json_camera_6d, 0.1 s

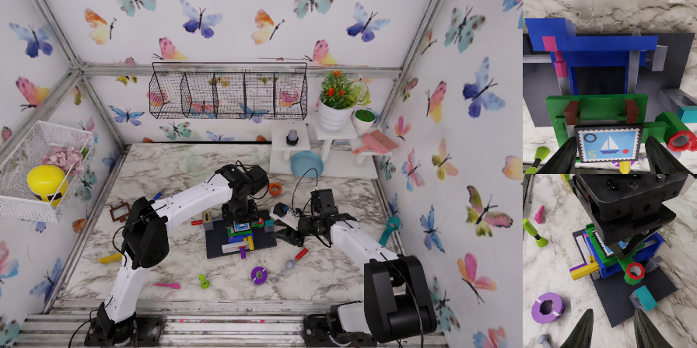R 50 176 829, -79 20 57, 26 -75 61, 37. L -64 163 864, 2 61 79, 98 -16 11, 66. Camera 881, 1 -63 -77
{"right": {"position": [0.050, 0.176, 0.829], "rotation": [-0.551, -0.635, -0.541, 0.257, -0.746, 0.614], "gripper": 0.037}, "left": {"position": [-0.064, 0.163, 0.864], "rotation": [-0.196, -0.772, 0.604, 0.981, -0.164, 0.108], "gripper": 0.066}}

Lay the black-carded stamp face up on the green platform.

{"right": {"position": [0.050, 0.176, 0.829], "rotation": [-0.551, -0.635, -0.542, 0.258, -0.747, 0.613], "gripper": 0.037}, "left": {"position": [-0.066, 0.165, 0.863], "rotation": [-0.196, -0.769, 0.608, 0.981, -0.159, 0.115], "gripper": 0.059}}
